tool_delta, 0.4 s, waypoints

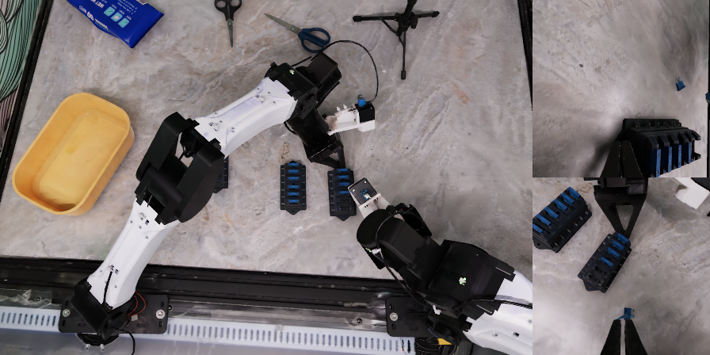R 172 745 170, -13 78 61, 82 -26 51, 3. L 124 826 295, 56 72 -40, 12 -55 -83, 0. Camera 845, -3 95 31, 100 3 0

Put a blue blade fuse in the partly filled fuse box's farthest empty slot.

R534488500479531540502 L479486511504494496500
